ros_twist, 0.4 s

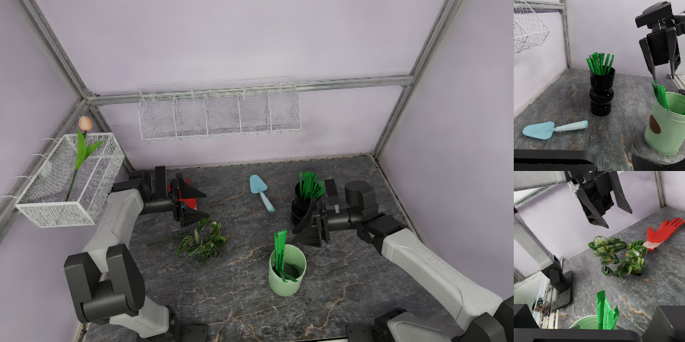R 216 -55 217, 4 97 -25, 89 -15 -43, 40. L 317 217 221, 26 -95 -18, -96 -27 2, 74. Camera -96 43 858, 66 1 -75, 0 -100 -2

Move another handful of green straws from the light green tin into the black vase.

right_twist: {linear: {x: 0.000, y: 0.001, z: -0.018}, angular: {x: 0.00, y: 0.00, z: 0.00}}
right_gripper: {position: 0.040}
left_twist: {linear: {x: 0.000, y: 0.000, z: 0.000}, angular: {x: 0.00, y: 0.00, z: 0.00}}
left_gripper: {position: 0.074}
